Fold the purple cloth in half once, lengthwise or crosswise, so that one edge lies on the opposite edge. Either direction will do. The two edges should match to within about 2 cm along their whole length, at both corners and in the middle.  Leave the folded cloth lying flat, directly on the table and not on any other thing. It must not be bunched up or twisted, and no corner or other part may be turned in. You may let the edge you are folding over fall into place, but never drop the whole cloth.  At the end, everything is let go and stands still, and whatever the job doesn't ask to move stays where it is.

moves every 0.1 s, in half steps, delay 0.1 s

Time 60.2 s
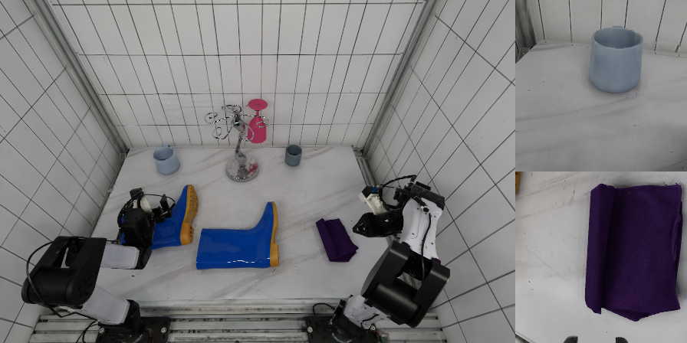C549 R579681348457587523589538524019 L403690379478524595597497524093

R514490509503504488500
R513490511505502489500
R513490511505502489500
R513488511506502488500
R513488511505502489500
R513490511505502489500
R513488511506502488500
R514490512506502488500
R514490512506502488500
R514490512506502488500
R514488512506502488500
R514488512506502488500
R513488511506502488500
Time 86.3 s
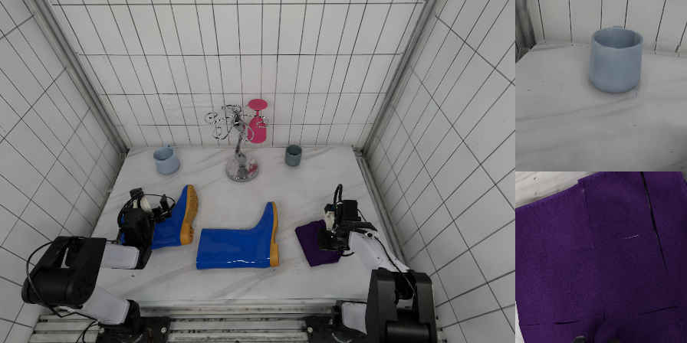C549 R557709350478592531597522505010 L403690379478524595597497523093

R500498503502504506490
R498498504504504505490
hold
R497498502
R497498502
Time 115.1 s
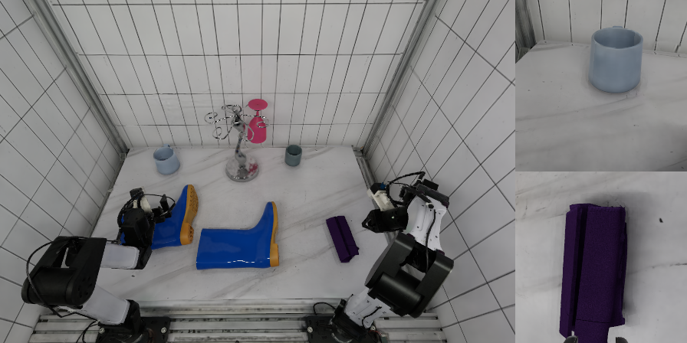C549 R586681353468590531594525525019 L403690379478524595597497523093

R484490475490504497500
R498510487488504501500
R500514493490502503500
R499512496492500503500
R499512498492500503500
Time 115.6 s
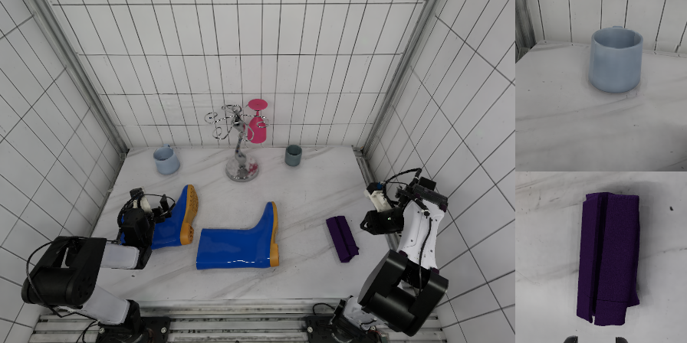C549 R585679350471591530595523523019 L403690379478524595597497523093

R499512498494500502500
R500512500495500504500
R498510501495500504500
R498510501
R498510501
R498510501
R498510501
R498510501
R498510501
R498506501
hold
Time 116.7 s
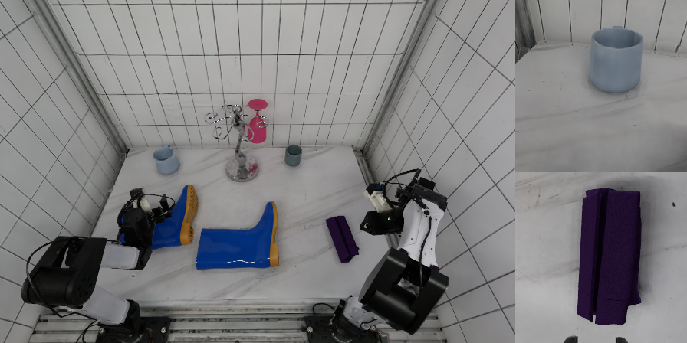C549 R585680350470591528594524522019 L403690379478524595597497523093

hold
hold
hold
hold
hold
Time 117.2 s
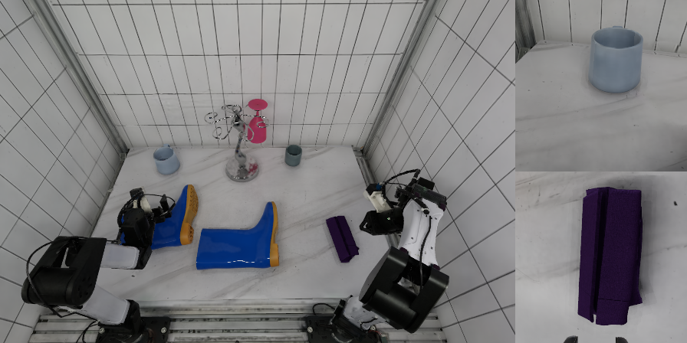C549 R584680350470591528594524522019 L403690379478524595597497523093

hold
hold
hold
hold
hold
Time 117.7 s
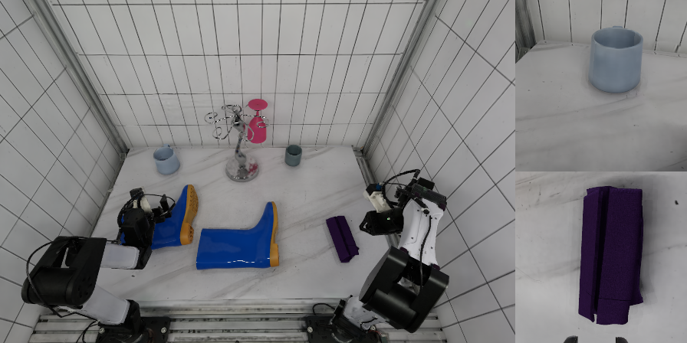C549 R584680350470591527594525522019 L403690379478524595597497523093

hold
hold
hold
hold
hold
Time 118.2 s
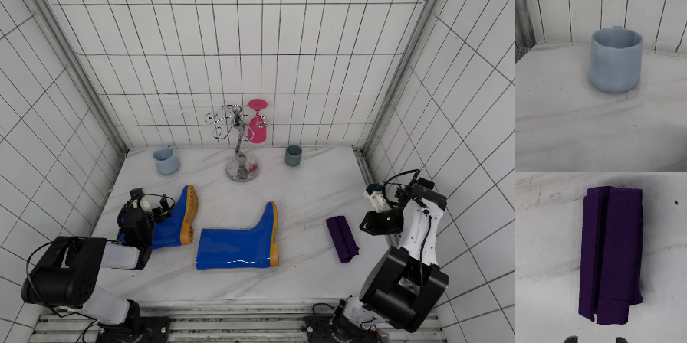C549 R584680350470591527594525522019 L403690379478524595597497523093

done
